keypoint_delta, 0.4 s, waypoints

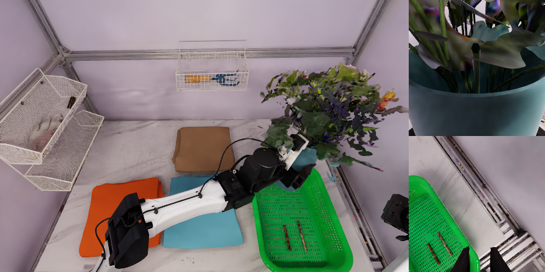R 454 532 201, 32 83 45, 81 1 -59, 19. L 259 507 362, 85 11 52, 52 2 -85, 80. Camera 807, -2 75 66, 100 3 0

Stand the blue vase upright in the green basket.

R500500500496499503504500498 L522554498480496533524498462
